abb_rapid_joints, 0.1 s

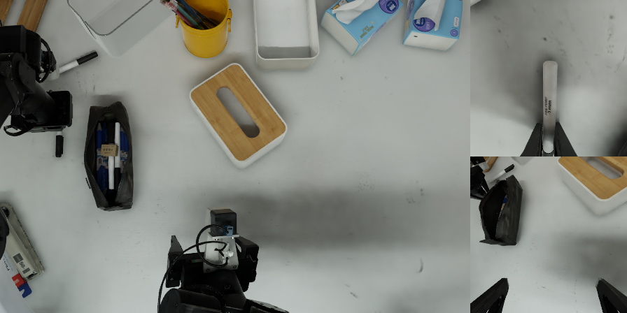R joints 75 93 59 -24 35 66, 189 42 125, 68 28 -68, 11 -95 -28, 88. L joints 4 128 96 -58 0 0, 419 335 13, 0 0 -100, 7 -100 0, 10. Camera 153 6 868, 23 -2 -97, 0 -100 2
T_ROB_R: MoveAbsJ [75.3,92.6,58.9,-24.1,35.5,65.5], vmax, fine, tool0;
T_ROB_R: g_MoveTo 88.0;
T_ROB_L: MoveAbsJ [4.4,127.8,95.9,-58.1,0.1,0.2], vmax, fine, tool0;
T_ROB_L: g_MoveTo 9.6;

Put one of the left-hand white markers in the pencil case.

T_ROB_R: g_MoveTo 88.7;
T_ROB_L: MoveAbsJ [4.3,127.0,96.4,-60.1,0.1,0.1], vmax, fine, tool0;
T_ROB_L: g_MoveTo 5.3;
